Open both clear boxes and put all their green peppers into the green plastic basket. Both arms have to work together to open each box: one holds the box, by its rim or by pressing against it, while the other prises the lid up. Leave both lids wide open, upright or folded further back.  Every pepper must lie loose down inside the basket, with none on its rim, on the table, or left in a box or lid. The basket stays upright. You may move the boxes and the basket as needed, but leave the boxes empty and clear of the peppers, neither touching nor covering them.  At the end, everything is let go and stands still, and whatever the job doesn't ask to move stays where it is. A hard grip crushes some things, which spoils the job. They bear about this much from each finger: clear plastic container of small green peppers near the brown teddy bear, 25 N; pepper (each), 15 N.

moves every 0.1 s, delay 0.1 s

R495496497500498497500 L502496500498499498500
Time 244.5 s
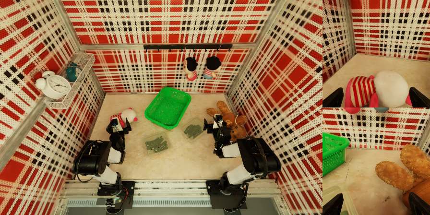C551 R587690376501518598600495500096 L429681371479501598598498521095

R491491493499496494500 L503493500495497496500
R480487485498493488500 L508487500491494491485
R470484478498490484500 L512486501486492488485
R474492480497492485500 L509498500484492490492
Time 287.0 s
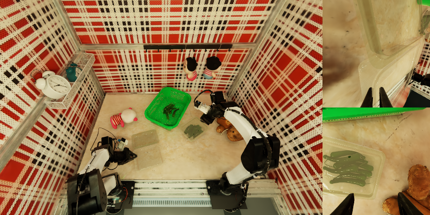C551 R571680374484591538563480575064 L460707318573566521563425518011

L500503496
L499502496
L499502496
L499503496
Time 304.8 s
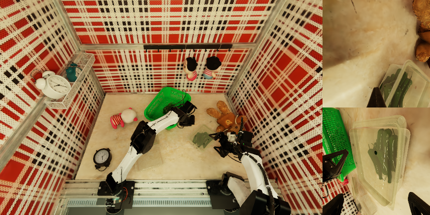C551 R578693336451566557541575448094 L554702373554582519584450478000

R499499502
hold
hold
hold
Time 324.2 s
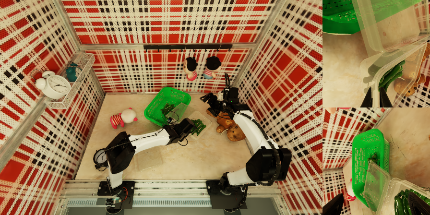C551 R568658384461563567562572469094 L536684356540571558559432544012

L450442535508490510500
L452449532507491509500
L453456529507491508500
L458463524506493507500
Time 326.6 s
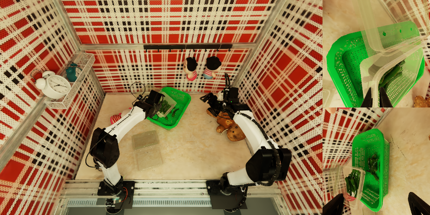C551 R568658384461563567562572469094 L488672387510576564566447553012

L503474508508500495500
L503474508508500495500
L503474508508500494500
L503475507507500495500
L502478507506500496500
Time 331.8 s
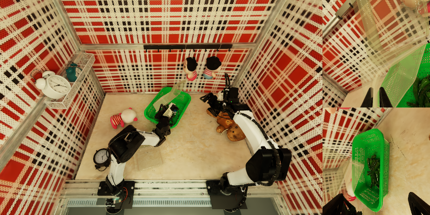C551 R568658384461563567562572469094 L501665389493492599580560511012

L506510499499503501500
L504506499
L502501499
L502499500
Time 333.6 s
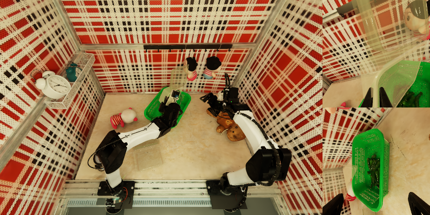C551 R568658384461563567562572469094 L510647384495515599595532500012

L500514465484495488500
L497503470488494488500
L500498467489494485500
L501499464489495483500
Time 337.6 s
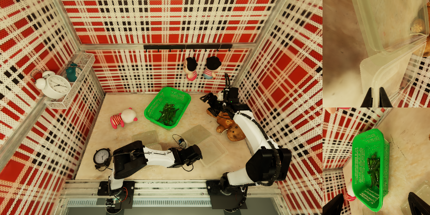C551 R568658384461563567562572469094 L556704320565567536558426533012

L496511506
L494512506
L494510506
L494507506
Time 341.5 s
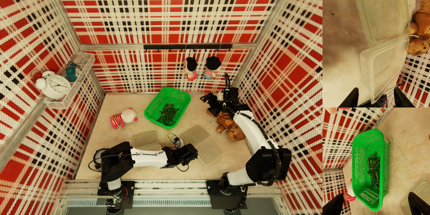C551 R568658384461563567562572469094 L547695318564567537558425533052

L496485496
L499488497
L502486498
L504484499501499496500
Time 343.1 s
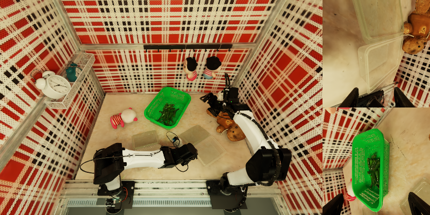C551 R568658384461563567562572469094 L546691318564567538558426534052

hold
hold
hold
hold
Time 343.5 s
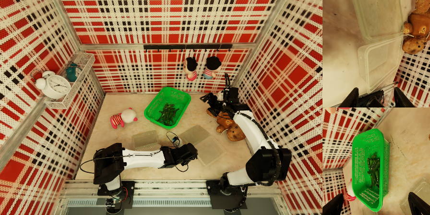C551 R568658384461563567562572469094 L546691318564567538558426534052

hold
hold
hold
hold
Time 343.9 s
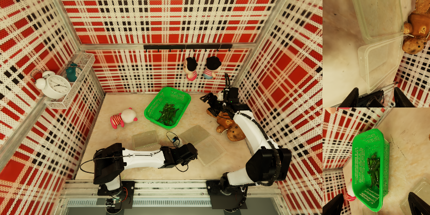C551 R568658384461563567562572469094 L546691318564567538558426534052

done
